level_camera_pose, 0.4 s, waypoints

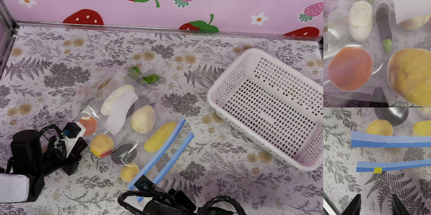R 9 763 143, -36 81 46, 69 -10 72, 41. L -205 815 320, 58 52 63, 73 3 -69, 0. Camera 839, 2 88 48, 100 -2 0
R502691286464581546569490572041 L449704330558552563573503431000

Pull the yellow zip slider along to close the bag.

R496700293465582546569490571040 L448707329558554562573501431000
